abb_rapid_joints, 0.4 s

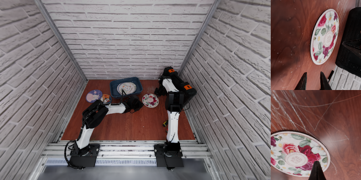R joints -2 140 124 -76 -5 24, 468 -298 50, -4 9 -100, -43 -90 -6, 0. L joints -47 126 78 8 8 -83, 365 -130 46, 41 -65 -64, 34 -54 77, 25. Camera -51 -56 804, 63 -1 -78, 1 -100 1
T_ROB_R: MoveAbsJ [-1.5,139.6,124.2,-75.9,-5.0,23.9], vmax, fine, tool0;
T_ROB_R: g_MoveTo 0.0;
T_ROB_L: MoveAbsJ [-47.3,126.5,77.9,8.2,8.0,-82.9], vmax, fine, tool0;
T_ROB_L: g_MoveTo 24.8;

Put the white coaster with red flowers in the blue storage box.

T_ROB_R: MoveAbsJ [-3.1,144.6,131.6,-78.9,-5.1,7.3], vmax, fine, tool0;
T_ROB_L: MoveAbsJ [-49.0,130.3,84.6,5.5,1.3,-88.5], vmax, fine, tool0;
T_ROB_L: g_MoveTo 25.7;
